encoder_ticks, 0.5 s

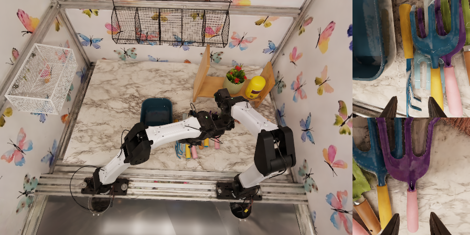R joints 17 93 65 -57 3 18, 282 -221 76, 7 0 -100, -3 -100 0, 39. L joints -68 132 122 -91 -20 -67, 208 -49 103, 25 30 -92, -2 -95 -31, 40. Camera -126 -6 914, 48 0 -88, 3 -100 2
2243,3105,2784,1397,2078,2252,39,1278,3548,3440,1010,1820,1289,40

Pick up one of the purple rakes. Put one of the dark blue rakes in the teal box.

2244,3105,2786,1387,2076,2254,38,1276,3559,3447,982,1816,1280,40
